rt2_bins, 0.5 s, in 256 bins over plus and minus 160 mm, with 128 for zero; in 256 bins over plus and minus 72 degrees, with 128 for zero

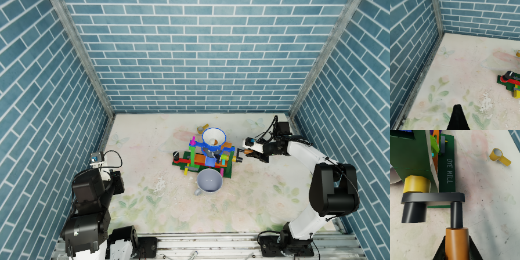R 371 -202 127, 30 63 -72, 96 -20 22, 21. L 187 343 296, 84 18 -51, 21 -98 0, 0. Camera -126 62 903, 64 -1 -77, -1 -100 1

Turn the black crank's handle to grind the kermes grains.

0 115 132 101 130 140 128 201 128 128 128 128 128 128 255
